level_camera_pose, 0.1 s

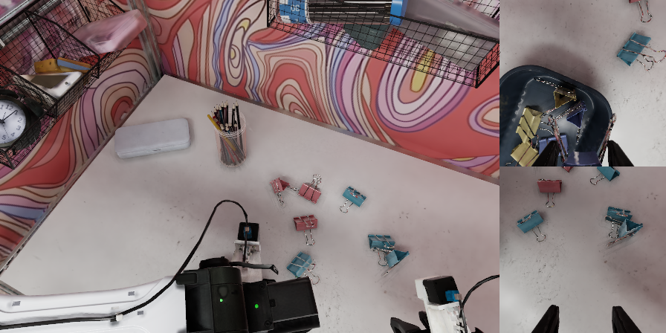R 260 570 56, -12 78 61, 98 1 19, 43. L -2 579 101, 11 95 31, 99 -8 -10, 38. Camera 722, 0 85 53, 100 0 0
R565643264488578561598501519043 L500645275511595531599492490038

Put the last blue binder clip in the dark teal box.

L491648265501597524600500496015
